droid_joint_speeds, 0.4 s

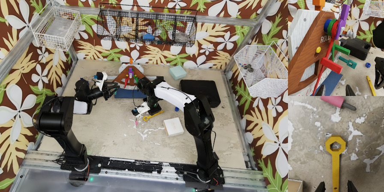R joints 43 121 99 -68 1 -78, 300 -26 62, 1 0 -100, 86 50 0, 30. L joints 3 97 35 59 59 -8, 384 178 174, 54 -84 -4, -82 -54 20, 29. Camera -158 2 876, 57 2 -82, 8 -100 3

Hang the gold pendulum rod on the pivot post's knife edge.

[0.00, 0.04, -0.18, 0.22, 0.00, 0.00, 0.68, 0.00, 0.00, 0.00, 0.00, 0.00, 0.00, 0.69]
